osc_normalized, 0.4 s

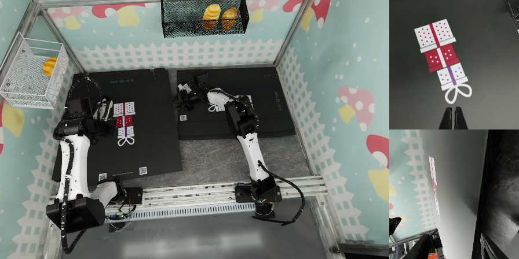R 437 75 66, -14 92 -37, 5 -37 -93, 56. L 250 317 198, 52 -13 -85, -23 -97 1, 0. Camera -166 -7 965, 46 -2 -89, -2 -100 1

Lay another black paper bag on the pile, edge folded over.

[-0.002, 0.062, 0.002, -0.004, 0.000, 0.001, -0.20, 0.000, 0.000, 0.000, 0.000, 0.000, 0.000, 0.99]
